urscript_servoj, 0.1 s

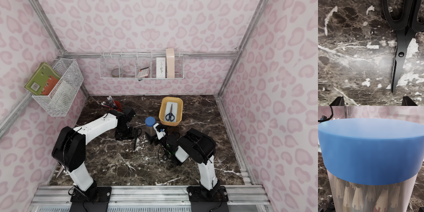R joints 42 115 28 85 0 0, 335 -10 120, 75 66 -5, 66 -75 1, 88. L joints -28 102 74 -60 0 -33, 287 149 82, 1 0 -100, 8 -100 0, 56. Camera -113 -59 885, 64 1 -77, 0 -100 -1
servoj([0.7245, 2.0027, 0.4889, 1.4799, 0.0080, 0.0003]) # right
rq_move(5) # right
servoj([-0.4855, 1.7837, 1.2906, -1.0497, -0.0083, -0.5733]) # left
rq_move(96) # left

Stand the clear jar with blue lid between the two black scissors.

servoj([0.7244, 1.9691, 0.4622, 1.4668, -0.0011, 0.0005]) # right
rq_move(1) # right
rq_move(94) # left
